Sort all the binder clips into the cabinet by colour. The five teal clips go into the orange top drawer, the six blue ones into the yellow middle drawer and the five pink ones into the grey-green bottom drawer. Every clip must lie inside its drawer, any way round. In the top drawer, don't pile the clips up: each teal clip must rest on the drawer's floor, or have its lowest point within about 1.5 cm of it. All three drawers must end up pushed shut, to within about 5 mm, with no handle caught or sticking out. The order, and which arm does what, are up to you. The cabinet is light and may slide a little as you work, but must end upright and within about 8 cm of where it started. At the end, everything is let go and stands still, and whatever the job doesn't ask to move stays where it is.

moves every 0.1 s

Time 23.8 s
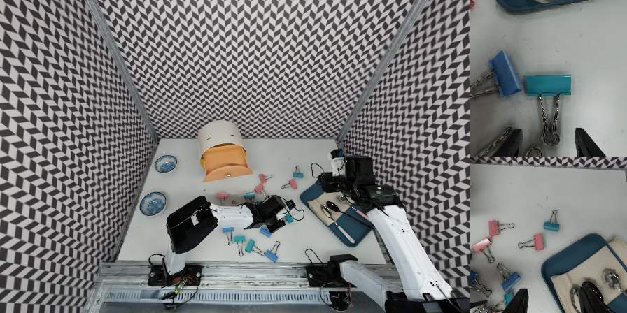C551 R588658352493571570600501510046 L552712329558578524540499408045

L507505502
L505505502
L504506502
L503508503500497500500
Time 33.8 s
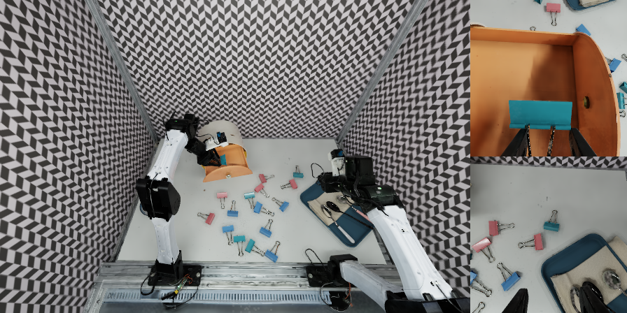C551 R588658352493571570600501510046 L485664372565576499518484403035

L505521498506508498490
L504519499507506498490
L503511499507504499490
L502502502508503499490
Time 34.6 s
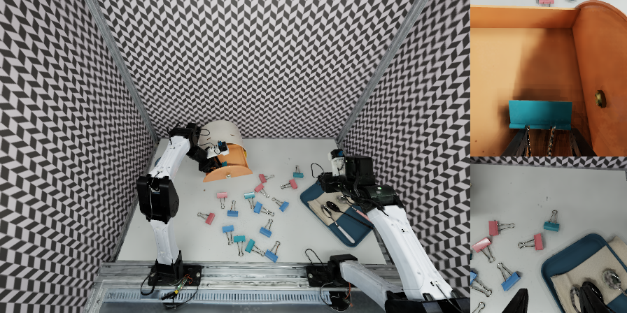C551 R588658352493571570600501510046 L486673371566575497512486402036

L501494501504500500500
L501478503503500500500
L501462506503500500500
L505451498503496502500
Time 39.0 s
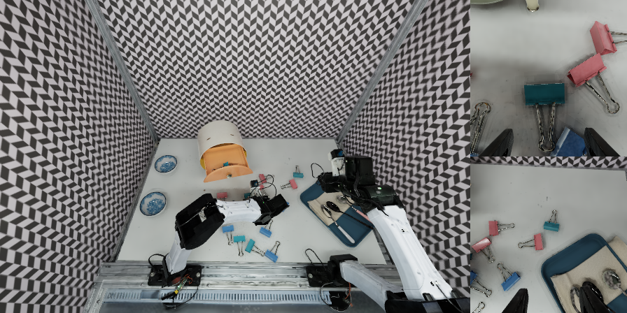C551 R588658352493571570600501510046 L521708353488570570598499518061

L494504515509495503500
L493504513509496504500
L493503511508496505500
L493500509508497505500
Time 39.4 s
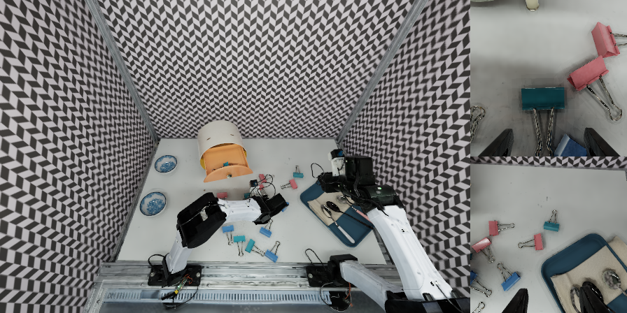C551 R588658352493571570600501510046 L521710355488570570598498519062

L494498509508497505500
L493497509508497505500
L493497509508497505500
L493497509508497505500
L493497508508497505500
L493497508508497505500
L493497508508497505500
L493497508508497505500
L493497508508497505500
L494498507507497504500
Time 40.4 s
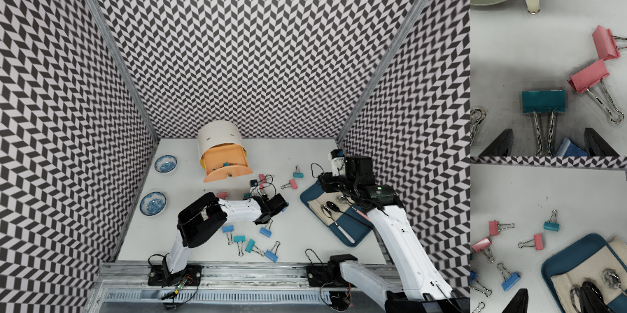C551 R588658352493571570600501510046 L521710356486568572598499520062

L494498506506497504500
L496497504505498503500
L497496504504498502500
L497496503504499501500
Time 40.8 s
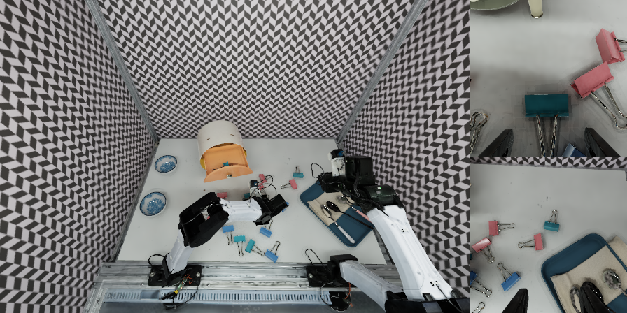C551 R588658352493571570600501510046 L520711356484566573598500521062

L498496503503499501500
L498497502503499501500
L498496503503499501500
L498496503503499501500
L498496502503499501500
L498496502503499501500
L497496502503499502500
L497496502503499502500
L497496502503499502500
L494503511503498502500
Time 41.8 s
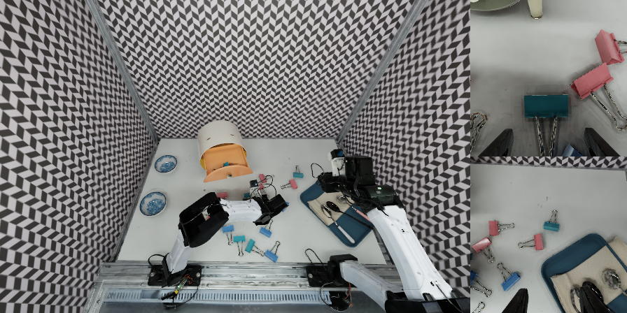C551 R588658352493571570600501510046 L520711357485566573598500521062

L491510519503498502500
L491518523502498501500
L492522522
L498516515
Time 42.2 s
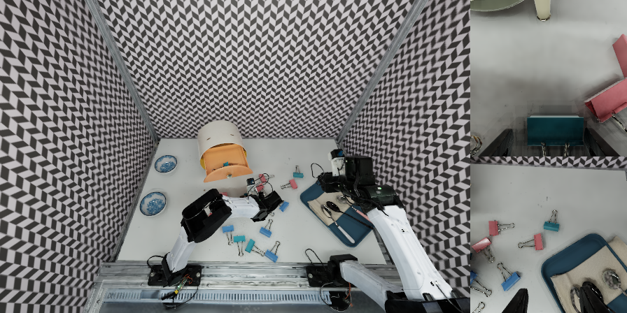C551 R588658352493571570600501510046 L516716363481565574597501524062

L502510509
L502506503501501500475
L502503502500501500475
L501503500500501500485
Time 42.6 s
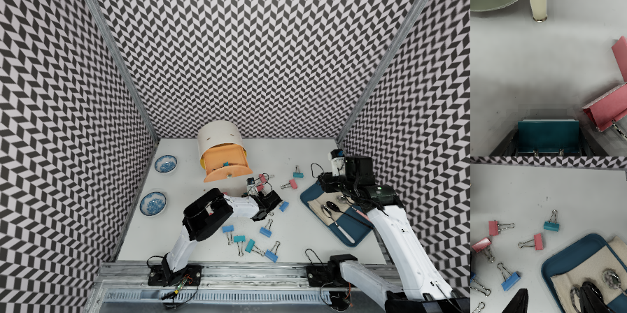C551 R588658352493571570600501510046 L517717364482564575597500523050

L500503500500501500488
L500503500500500500488
L499503500499500500488
L501490490
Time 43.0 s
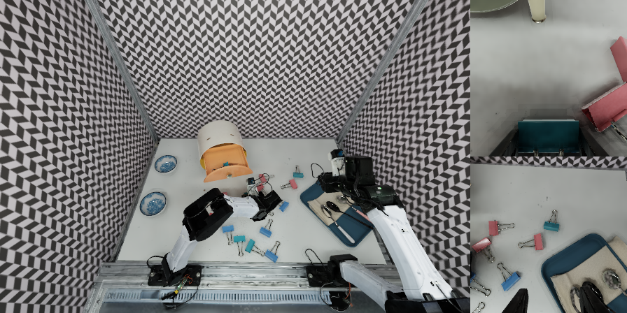C551 R588658352493571570600501510046 L517717365483563575597500522050

L504476480
L505460474
L507443472
L506422484503501494490
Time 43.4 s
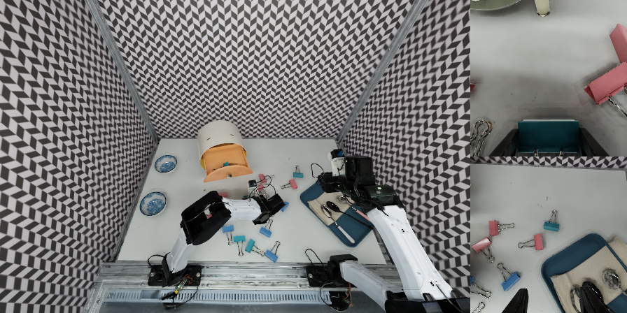C551 R588658352493571570600501510046 L517714358480566573598506521050

L500410496504501492490
L496429500504500493490
L495431503502501494490
L493433503501502496490
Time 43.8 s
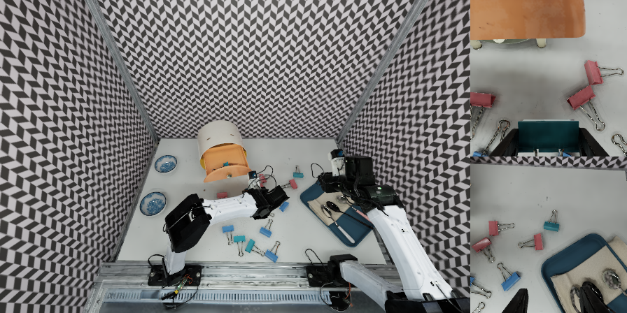C551 R588658352493571570600501510046 L518691357486564575598498520050

L491423504500503496490
L491411504501504494490
L490407502501505493490
L488411501500505494490
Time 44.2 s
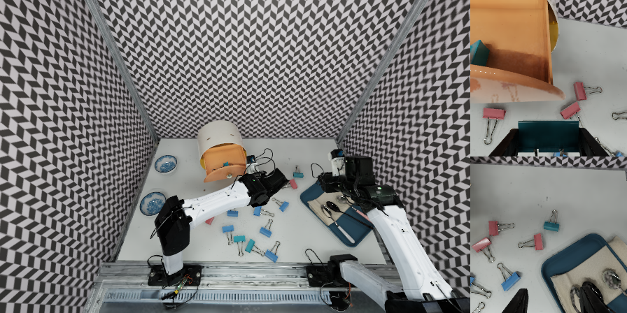C551 R588658352493571570600501510046 L517668360491563577598493518050

L485417502499505496490
L483421504497506497490
L477439512495505498490
L474460519493505500490
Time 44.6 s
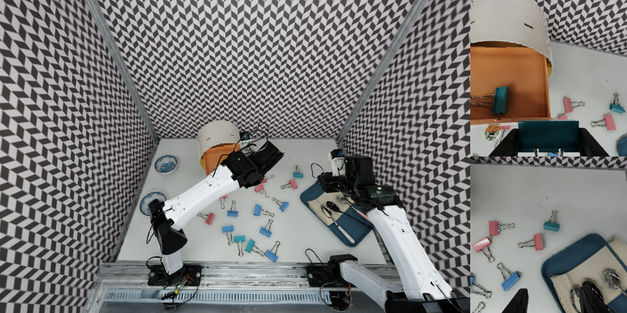C551 R588658352493571570600501510046 L511642365497562578598486516050

L475483522491505504490
L481507524489505506490
L487519523489505504490
L487523524490504503490
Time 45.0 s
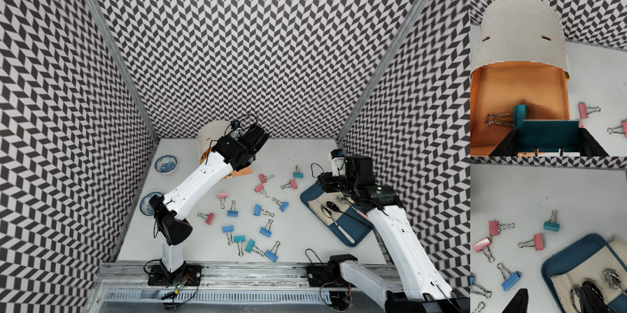C551 R588658352493571570600501510046 L503644375492569572598494517050

L493515517493504500490
L494515519494504500490
L496517521495504499490
L494518524496503499490
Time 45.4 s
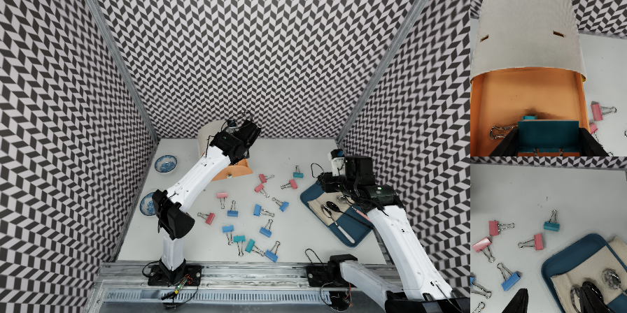C551 R588658352493571570600501510046 L498650380490574566599499517050

L495517523497502499490
L500516518498502498490
L504513514499503497490
L505511511500503497490
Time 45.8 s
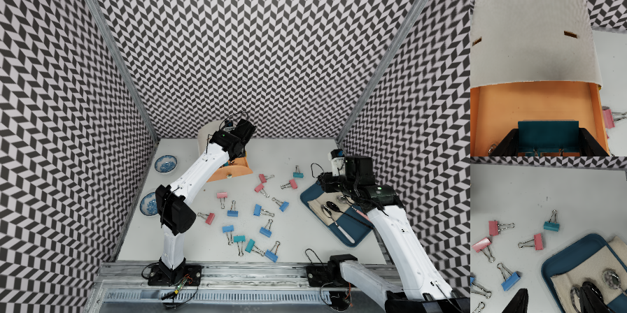C551 R588658352493571570600501510046 L495658386488577563599502517050

L505509510500502497490
L505507510501502496490
L505506509501502496490
L504505508501501496490
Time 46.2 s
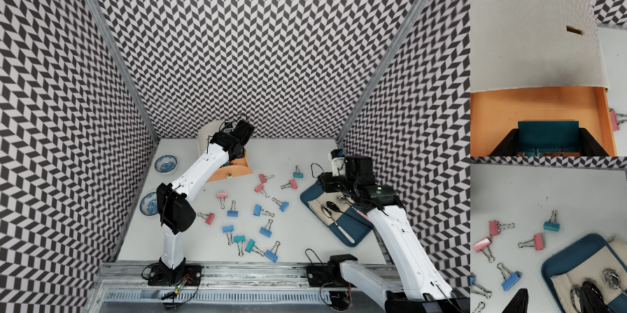C551 R588658352493571570600501510046 L494662388488578562599503517050

L504503508501501496490
L505503509502501496490
L505503507501501497490
L505502505501501497490
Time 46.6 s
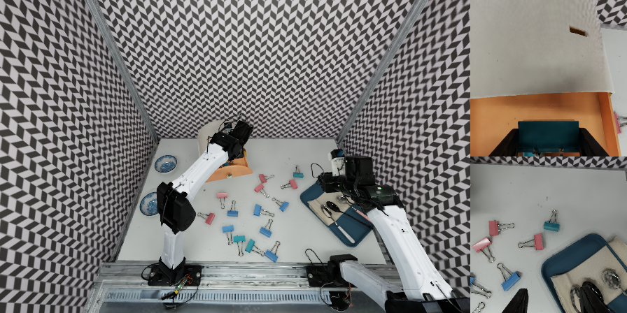C551 R588658352493571570600501510046 L494663389488578562599502517050

L506499504501501497490
L506497504502501497490
L506497503502501497490
L506497503502501497490
L505497503501501497490
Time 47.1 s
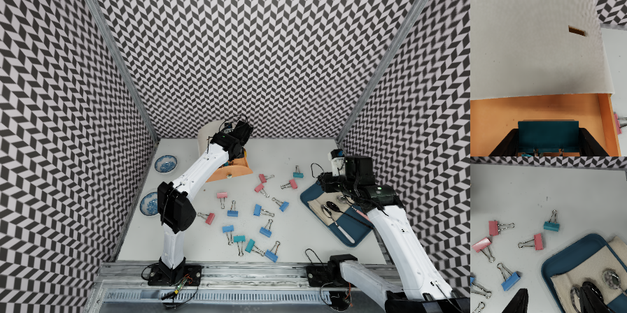C551 R588658352493571570600501510046 L494664390488578562599502517050

L505497503501501497490
L505497503501501497490
L505497503501501497490
L505496503501501497490
L505496502501501497490
L505495502502501497490
L504494503502501497490
L504494503502501497490
L504495502502501497490
L504495502502501497490
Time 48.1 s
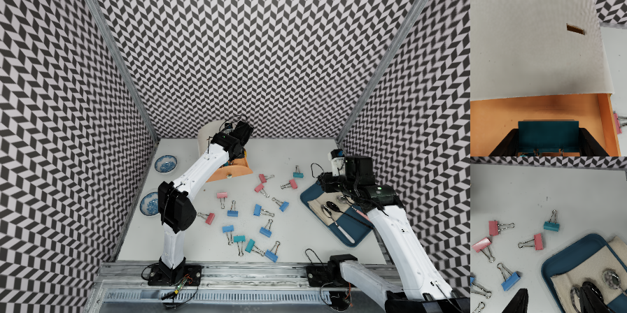C551 R588658352493571570600501510046 L494664390488578562599502516050

L504495502502501497490
L503495501501501497490
L503495501501501497490
L503495501501501497490
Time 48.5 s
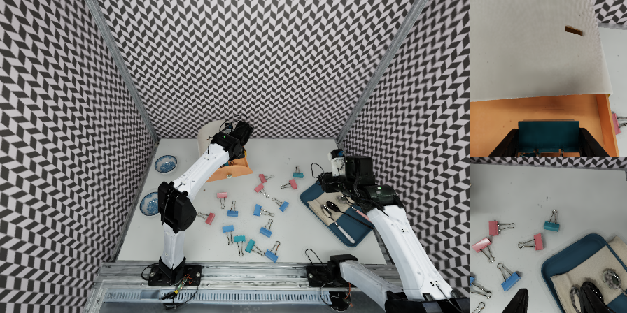C551 R588658352493571570600501510046 L495664390489578562599502516050

L503495501501500497490
L502495501
L502495501
L502495501
L502495501
L502502508502501498490
L502509514502501498490
L502517518502501498490
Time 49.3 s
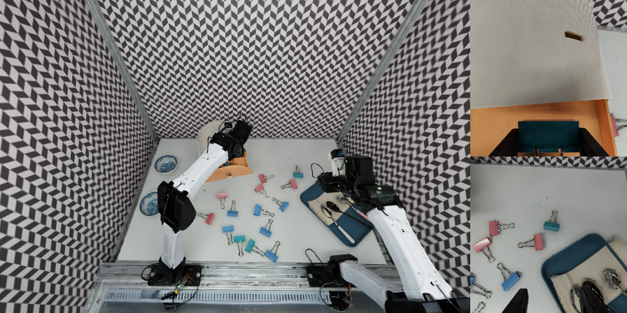C551 R588658352493571570600501510046 L495664391490577563599500516050

L502526519
L504524515
L505518512
L505507508502502499514
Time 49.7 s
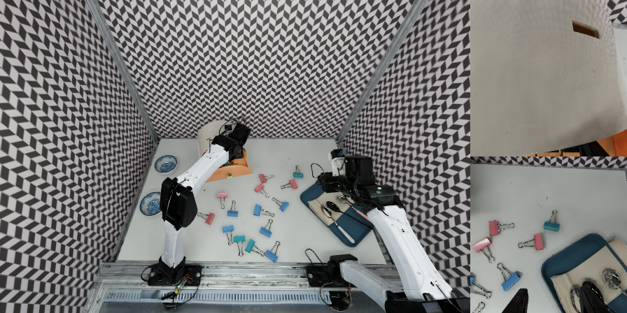C551 R588658352493571570600501510046 L494672396490578562599500516050

L504502505502502499512
L503501503502501499510
L502502502
L501502501
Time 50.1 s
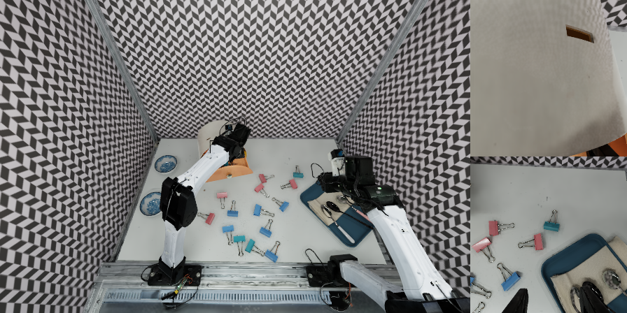C551 R588658352493571570600501510046 L495672396490577563599500515061

hold
L502485493
L502471485
L508460475499504502500
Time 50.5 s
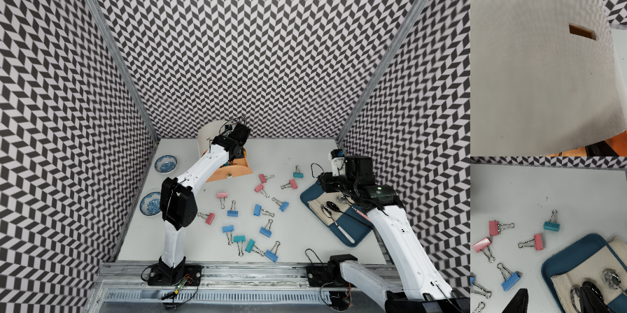C551 R588658352493571570600501510046 L494670395490578562599501515061

L514450469500508503500
L524457462499513506500
L527469458497517509500
L518479466497515509500
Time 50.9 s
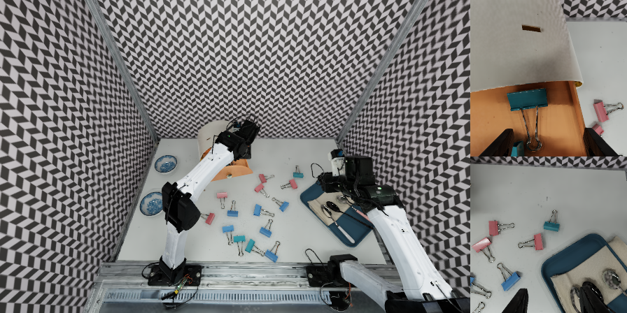C551 R588658352493571570600501510046 L502661388495578562600503504061

L517480468498516509500
L519479468498517510500
L517479473499515508500
L522481469499517508500
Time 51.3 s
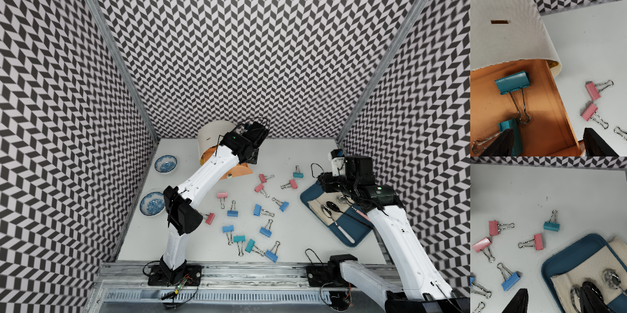C551 R588658352493571570600501510046 L510656378500580561598511486061

L523491466497519511500
L522497462496522514500
L523498461496524514500
L518504461495524515500
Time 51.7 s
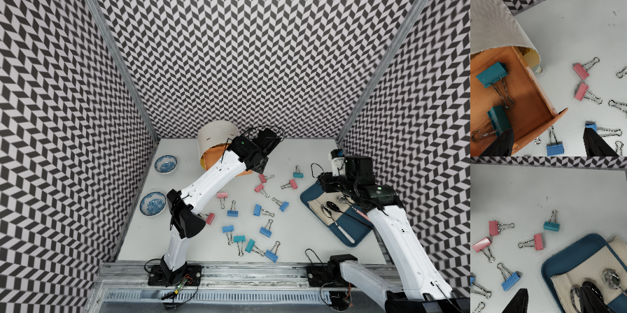C551 R588658352493571570600501510046 L518655368503582557591521465061

L515506462494524515500
L512509461493524514500
L510512460492524514500
L507516458492524514500
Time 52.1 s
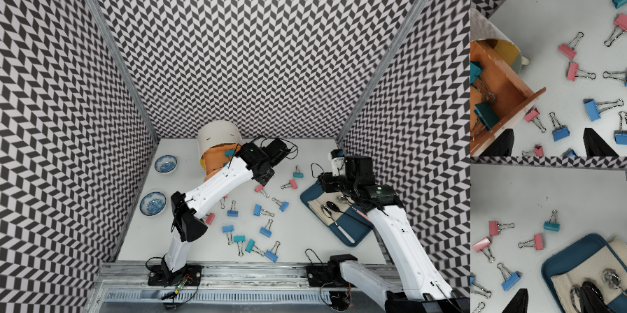C551 R588658352493571570600501510046 L523660358503586551577530444061

L504513458492525513500
L502511457492525511500
L501508458492525509500
L499508459492525508500
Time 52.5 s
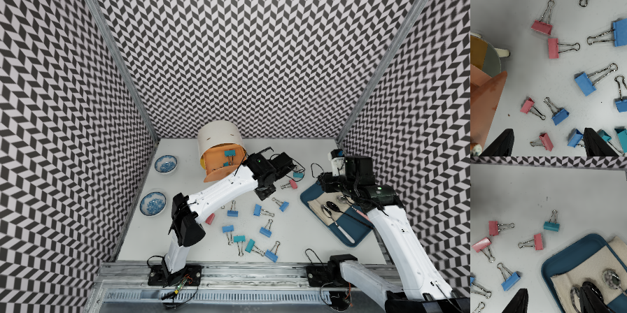C551 R588658352493571570600501510046 L523669346501591541557533425061

L500510459492525508500
L501512460492525507500
L501514460492525506500
L501514460491526505496
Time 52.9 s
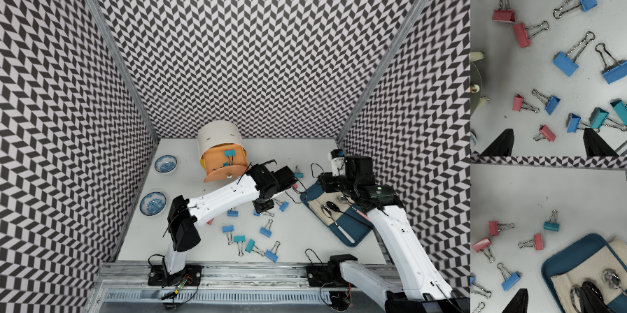C551 R588658352493571570600501510046 L523677335499595532534530411060

L501513460491526505500
L503512461491526504500
L502513460491526503500
L501515459490526503500
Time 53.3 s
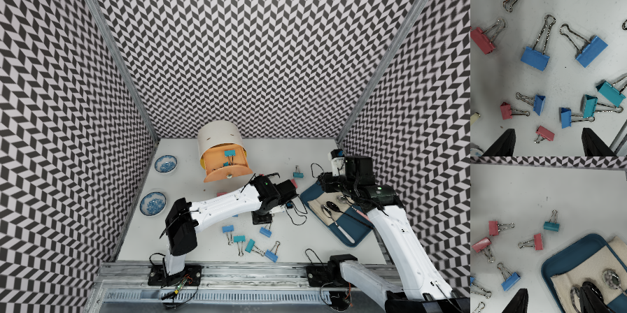C551 R588658352493571570600501510046 L522685324497597523509523403058

L501514459490527502500
L502514460489527501500
L502514460489527501500
L502514459489527500500
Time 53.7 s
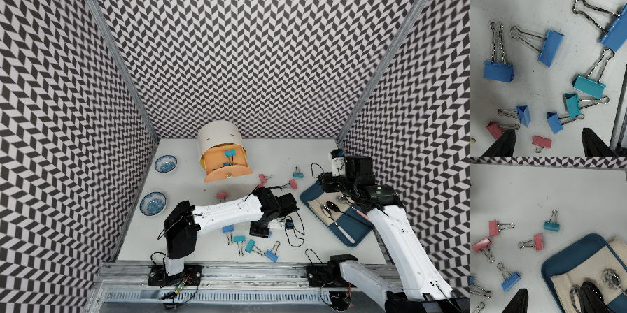C551 R588658352493571570600501510046 L522692314497599514484513402058

L502515458489527500500
L501516460489525499500
L501515465490522498500
L501513470491519497500
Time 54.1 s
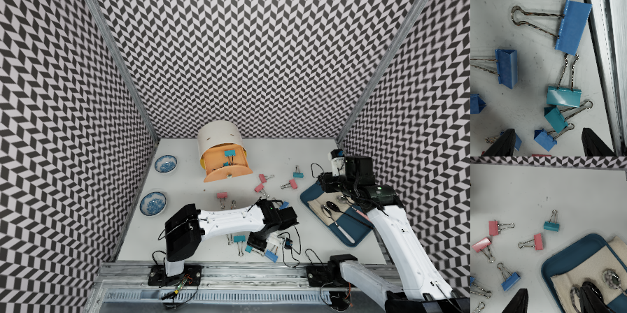C551 R588658352493571570600501510046 L522701304496600505462503408058

L502505479493513497500
L503503485495509496500
L502504489497505497500
L500507489497504498500
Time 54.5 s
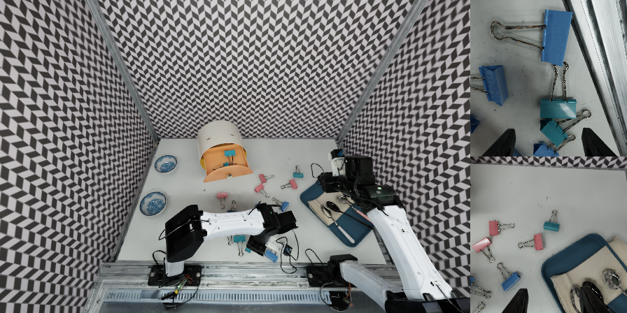C551 R588658352493571570600501510046 L523704302498600502455501411058

L499506489497503498500
L500505490497502498500
L500505490497502499500
L500505490497502499500
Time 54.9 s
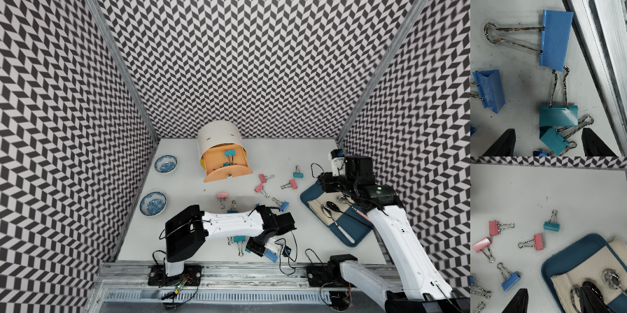C551 R588658352493571570600501510046 L523707301499600502454502411058

L499506490497502500500
L497506489497502500500
L497504490497502501500
L497502490497502501500
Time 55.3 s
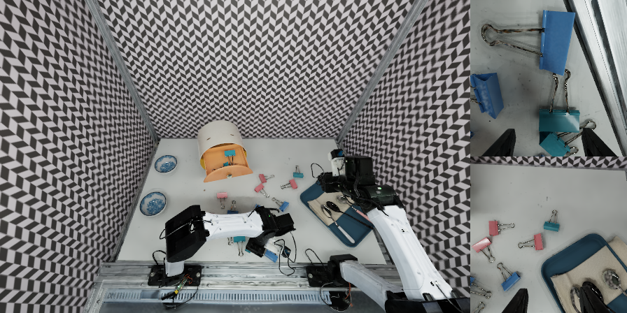C551 R588658352493571570600501510046 L523709301500600503454502411058

L498500490497502501500
L498500490497502501500
L497500490497502501500
L497500490497502501500
L497500490497502501500
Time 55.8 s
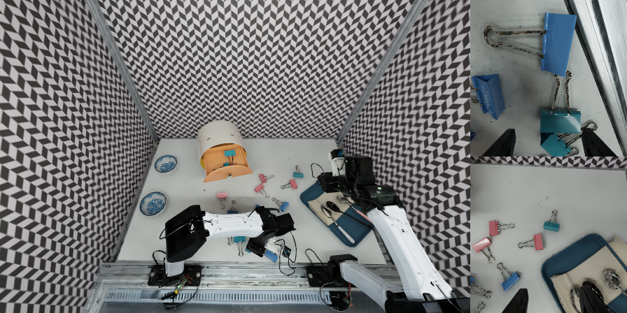C551 R588658352493571570600501510046 L523709301500600503454503411058

L496500489497502502500
L496500489497502502500
L496500489497502502500
L496500490497502502500
L496500490497502502500
L496500490497502502500
L496500490497502502500
L496500490497502502500
L495500491497501502500
L495500494497501502500
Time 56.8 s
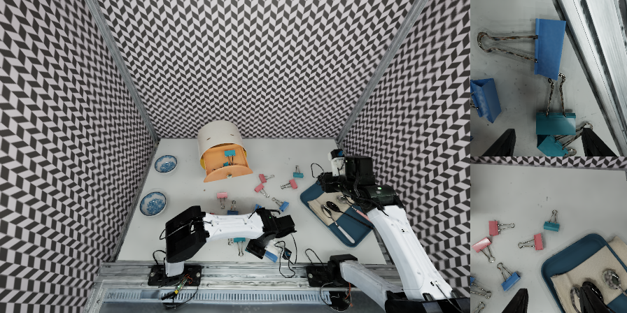C551 R588658352493571570600501510046 L523709300500600501453501412058

L496500496
L497500498
L497500498
L498500499
L498500499
L498500499
L498500499
L498500499
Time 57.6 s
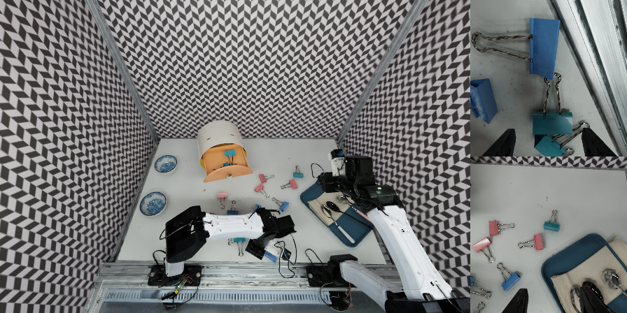C551 R588658352493571570600501510046 L523709299499600500452500412058

L497513498499499500486
L496526497500498500487
L497534497500498500493
L503533500
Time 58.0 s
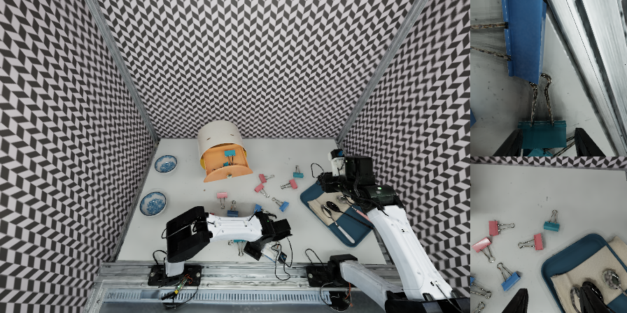C551 R588658352493571570600501510046 L519716298496600499452497412045

L509524502501499497500
L510516502501499496500
L508509502501499496500
L506506502501499497500
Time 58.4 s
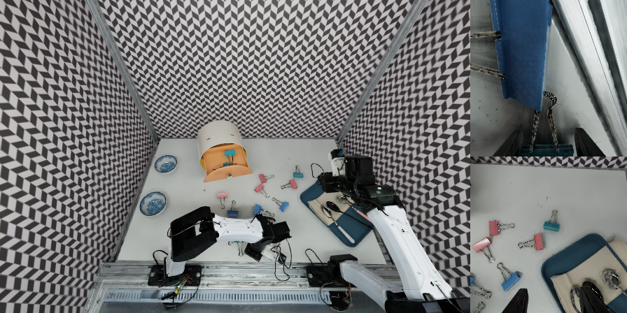C551 R588658352493571570600501510046 L520721298498600499452498412045

L504504501501499498463
L503503501500499499463
L502503501500499499480
L502503501500499499488
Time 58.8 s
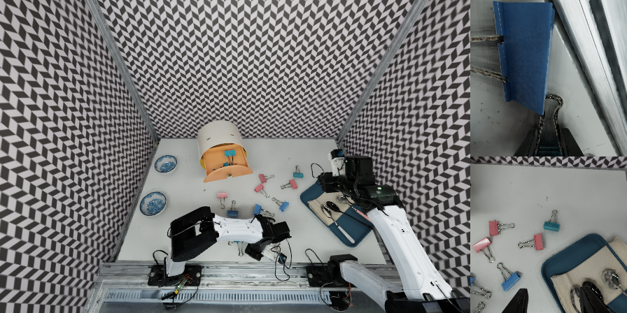C551 R588658352493571570600501510046 L521721298499600499452499412021

L502503501500499499488
L502503501500498499488
L502487501
L503471501
L502455503
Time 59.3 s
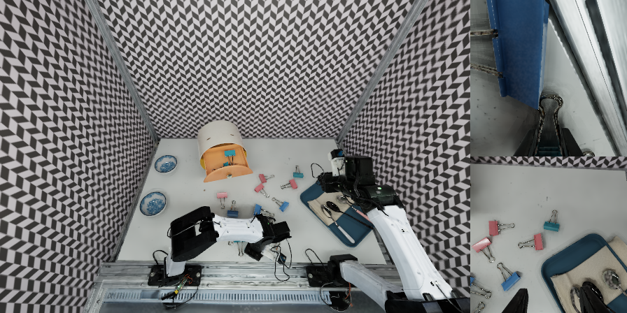C551 R588658352493571570600501510046 L520719298496600498452497412021

L504441506502497497490
L496434518505493496490
L486435530508489496490
L475439542511485497490
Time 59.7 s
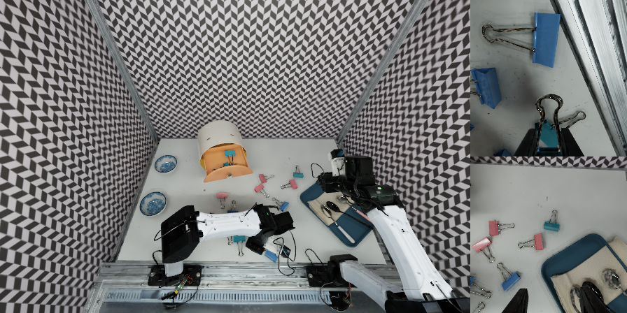C551 R588658352493571570600501510046 L521702301501600500456501410021

L470442551513482497490
L470443554514481496490
L471442554515482495490
L472441554515482494490
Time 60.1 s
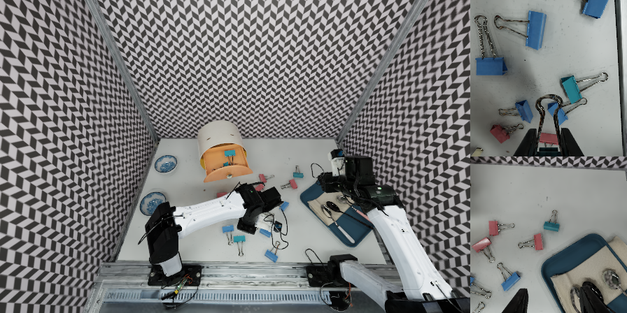C551 R588658352493571570600501510046 L513688317503599510472511404021

L471441554515482493490
L470441554516482493490
L470441553516483493490
L470441552516484492490
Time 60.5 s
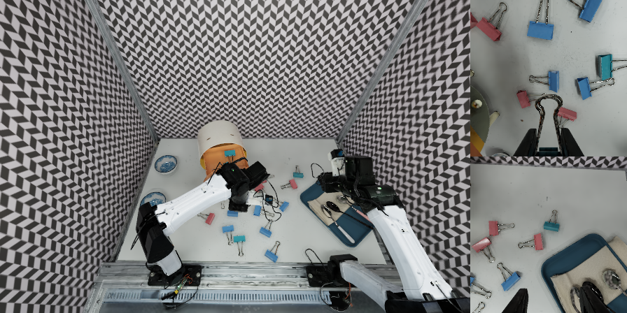C551 R588658352493571570600501510046 L506675331505598520489521403021

L470441552515484492490
L469440552515484491490
L470440551515485491490
L470446553514485492490
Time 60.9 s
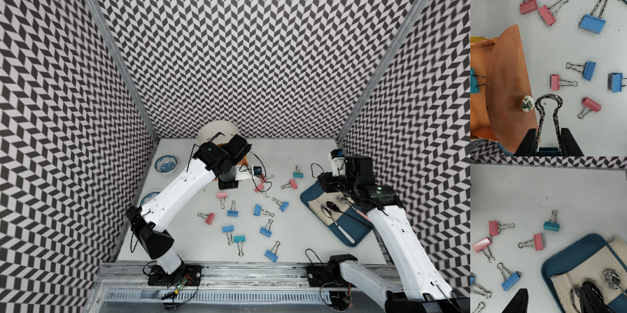C551 R588658352493571570600501510046 L497657347511593534509533406021

L471454554512485493490
L475469552508487495490
L478479549506488496490
L482485545504490496490
